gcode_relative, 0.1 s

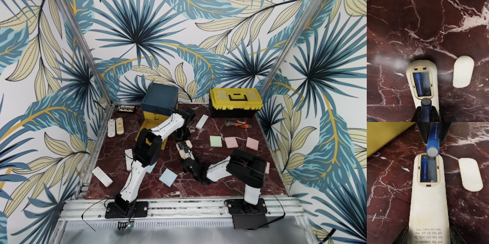R 269 1 14, 75 28 -60, 36 -93 1, 44. L 355 29 71, -5 -3 -100, 28 -96 2, 9. Camera -113 76 901, 60 -6 -80, -3 -100 5

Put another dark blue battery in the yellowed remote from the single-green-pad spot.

T1 G91 G1 X0.0 Y0.0 Z0.0 A0.0 B0.0 C0.0 S0.0
T2 G91 G1 X-2.8 Y2.9 Z-6.1 A0.8 B0.5 C-1.4 S3.1
